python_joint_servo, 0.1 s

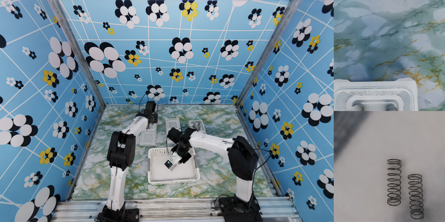R joints 45 111 82 -59 -11 -83, 238 -21 69, -12 16 -98, 79 61 1, 26. L joints -21 130 104 -25 -9 -10, 559 124 89, 63 -7 -78, -13 -99 -1, 15. Camera -74 84 878, 66 -7 -75, -10 -99 1
right.servo_j([0.790, 1.945, 1.432, -1.022, -0.200, -1.441])
right.gripper.move(0.026)
left.servo_j([-0.359, 2.266, 1.820, -0.436, -0.150, -0.178])
left.gripper.move(0.015)

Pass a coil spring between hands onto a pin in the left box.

right.gripper.move(0.027)
left.servo_j([-0.361, 2.286, 1.820, -0.424, -0.149, -0.205])
left.gripper.move(0.000)
